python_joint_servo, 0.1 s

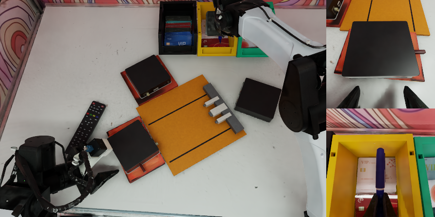R joints 20 141 121 -35 14 17, 590 -128 74, 63 -2 -78, -3 -100 0, 10. L joints -6 39 4 -18 36 38, 168 187 35, 43 -63 -64, -82 -57 1, 62. Camera 18 3 696, 42 6 -91, 2 -100 -5
right.servo_j([0.356, 2.458, 2.108, -0.602, 0.241, 0.298])
right.gripper.move(0.010)
left.servo_j([-0.113, 0.686, 0.076, -0.310, 0.626, 0.656])
left.gripper.move(0.062)

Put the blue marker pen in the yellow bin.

right.servo_j([0.358, 2.455, 2.100, -0.603, 0.245, 0.298])
right.gripper.move(0.000)
